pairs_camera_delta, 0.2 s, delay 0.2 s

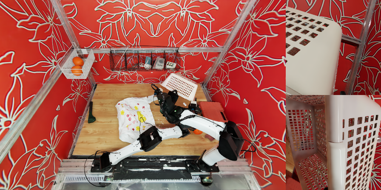R 213 -19 766, 49 -61 63, 13 -66 -74, 10. L 343 31 774, 21 -94 26, 90 9 -42, 12. Camera 875, -1 -64 -77

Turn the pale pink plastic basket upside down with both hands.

R: position x=+3 y=+4 z=-2 rotation rx=-0.7 ry=+2.4 rz=+0.0 grip=-10 | L: position x=+1 y=-3 z=-5 rotation rx=+0.5 ry=+0.7 rz=+0.5 grip=-12
